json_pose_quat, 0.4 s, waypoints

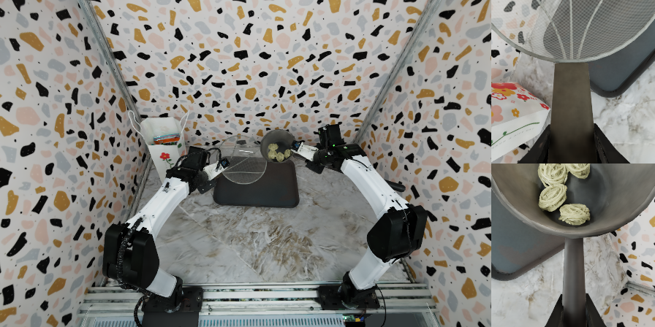R 450 -205 240, 59 14 -79, 74 -48 47, 18. L 392 204 195, 58 -12 -80, -72 -55 -44, 37. Camera -122 70 901, 64 -2 -77, -2 -100 2
{"right": {"position": [0.450, -0.205, 0.240], "rotation": [0.101, 0.803, 0.501, 0.306], "gripper": 0.018}, "left": {"position": [0.392, 0.204, 0.195], "rotation": [0.096, -0.828, 0.466, -0.297], "gripper": 0.037}}

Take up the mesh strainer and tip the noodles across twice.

{"right": {"position": [0.473, -0.167, 0.257], "rotation": [0.240, 0.728, 0.518, 0.380], "gripper": 0.000}, "left": {"position": [0.373, 0.153, 0.185], "rotation": [-0.006, -0.866, 0.444, -0.231], "gripper": 0.000}}
